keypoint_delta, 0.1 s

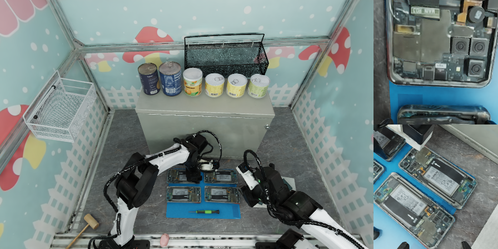R 200 755 294, -36 75 55, 83 0 56, 41. L 25 882 402, 21 98 0, -1 0 -100, 68. Camera 908, -2 78 62, 100 3 0

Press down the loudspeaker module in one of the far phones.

R500500500504500503497500498 L501499500503500497503499506
